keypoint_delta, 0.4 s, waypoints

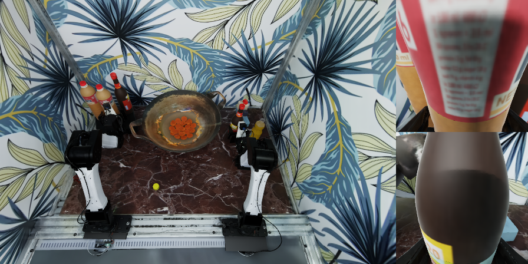R 251 810 636, -12 2 99, 99 0 12, 66. L -467 752 689, -45 5 89, 89 1 45, 86. Camera 902, 3 81 59, 100 -4 0

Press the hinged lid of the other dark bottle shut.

R500481500540488505460487495 L525482450502496501495498496
